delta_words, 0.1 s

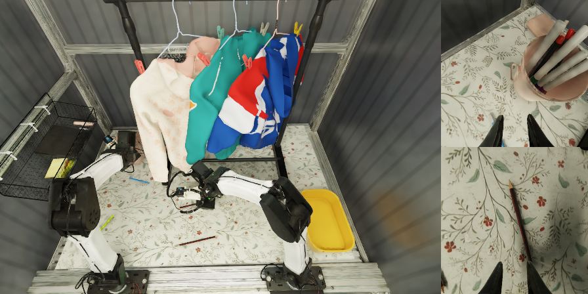R -90 826 391, -33 94 11, 3 -10 99, 27. L -436 775 578, -44 73 52, 66 -13 74, 24. Camera 889, -1 77 64, 100 1 0

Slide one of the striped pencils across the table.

R left 7 down 1 away 7 tipaway 1 tipleft 1 open 1 L right 10 down 36 near 21 tipnear 11 ccw 9 tipright 9 open 1
